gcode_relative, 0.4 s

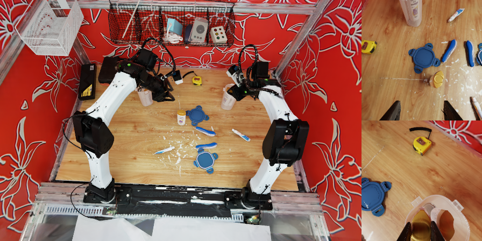R 475 -239 156, 50 42 -76, 65 -76 0, 25. L 397 44 215, 13 -64 -76, -98 -18 -3, 49. Camera -112 -10 908, 48 1 -88, 4 -100 1

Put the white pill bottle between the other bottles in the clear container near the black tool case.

T1 G91 G1 X0.0 Y0.0 Z0.0 A0.0 B0.0 C0.0 S0.0
T2 G91 G1 X-16.1 Y-23.3 Z-17.5 A0.0 B-0.1 C-8.5 S50.3
